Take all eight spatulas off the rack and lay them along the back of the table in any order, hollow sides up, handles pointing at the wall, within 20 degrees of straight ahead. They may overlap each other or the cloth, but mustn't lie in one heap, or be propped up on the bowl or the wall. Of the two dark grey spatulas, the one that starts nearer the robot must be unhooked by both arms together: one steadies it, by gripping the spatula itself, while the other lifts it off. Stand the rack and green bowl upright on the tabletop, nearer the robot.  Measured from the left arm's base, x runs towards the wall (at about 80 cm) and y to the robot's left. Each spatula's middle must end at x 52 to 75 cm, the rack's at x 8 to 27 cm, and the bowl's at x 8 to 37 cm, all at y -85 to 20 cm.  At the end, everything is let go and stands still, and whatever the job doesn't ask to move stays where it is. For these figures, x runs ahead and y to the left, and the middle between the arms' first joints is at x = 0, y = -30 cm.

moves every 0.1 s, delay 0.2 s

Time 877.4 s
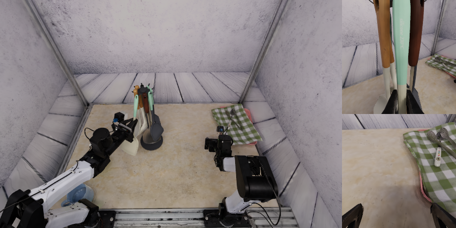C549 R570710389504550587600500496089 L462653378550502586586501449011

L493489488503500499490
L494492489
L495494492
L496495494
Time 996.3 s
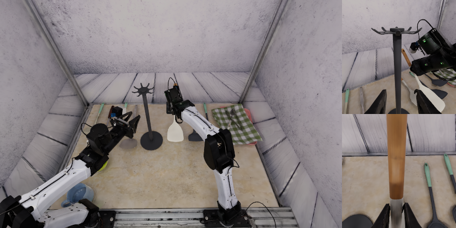C549 R511677424498567575600502501016 L464642376550499587587498450040

R502513498495500498500 L501515503498499503500
R501510498496500499500 L502511503
R500504498 L502507503
L501505502
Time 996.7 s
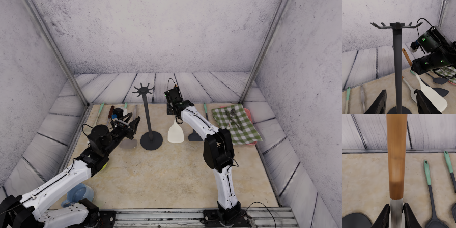C549 R512681423499570572600500501016 L464645376549501587587499451040

R500496501 L500502501
R500496501
R500498501
hold
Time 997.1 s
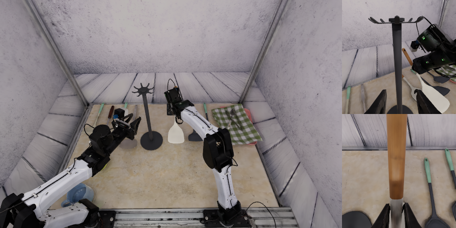C549 R511681423499570571600500501016 L464646377549502587587500451040

hold
L504511510
L509521520
L508520519
L509520520
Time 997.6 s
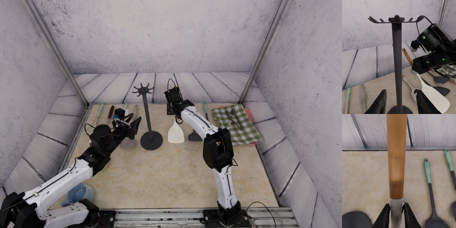C549 R511681423499570571600500501016 L466649379549503587587500451040

L509513521503500498500
L507506518504499497500
L506508519503499498500
L505502519505499497500
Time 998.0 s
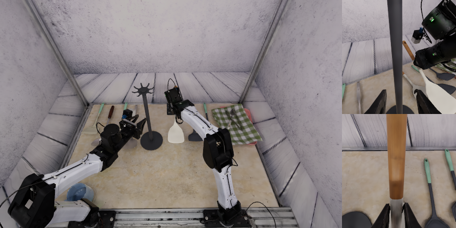C549 R512681423499570571600500501016 L469660386549507587587500451040

L506502520505499497500
L504498516504499497500
L504488515505500497500
L504480515506500496500
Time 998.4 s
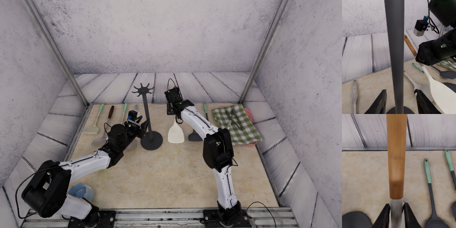C549 R512681423499570571600500501016 L472667391548508587587500451040

L505481517505499497500
L505487515503499498500
L504489513
L504490512
